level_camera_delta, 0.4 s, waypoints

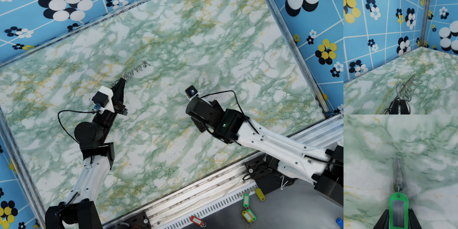R 105 782 45, -18 96 23, 80 1 60, 20. L -155 660 128, 42 3 91, 91 -1 -42, 2. Camera 815, 0 100 4, 100 0 0

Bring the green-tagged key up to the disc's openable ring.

R502502500501501500494 L500500500500500500498
